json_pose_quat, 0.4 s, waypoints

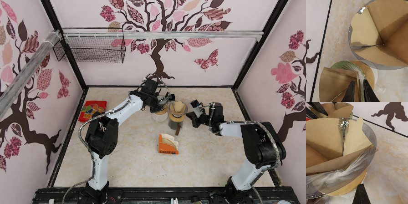R 409 -151 108, 60 66 -45, 74 -68 -1, 0. L 439 2 162, 40 -52 -75, -91 -14 -39, 12. Camera -152 57 885, 65 0 -76, 0 -100 0
{"right": {"position": [0.409, -0.151, 0.108], "rotation": [0.212, -0.781, -0.341, -0.478], "gripper": 0.000}, "left": {"position": [0.439, 0.002, 0.162], "rotation": [0.050, 0.668, -0.656, 0.348], "gripper": 0.012}}

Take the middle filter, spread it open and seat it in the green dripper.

{"right": {"position": [0.411, -0.161, 0.108], "rotation": [0.216, -0.780, -0.336, -0.483]}, "left": {"position": [0.427, 0.009, 0.184], "rotation": [0.047, 0.662, -0.658, 0.357], "gripper": 0.011}}
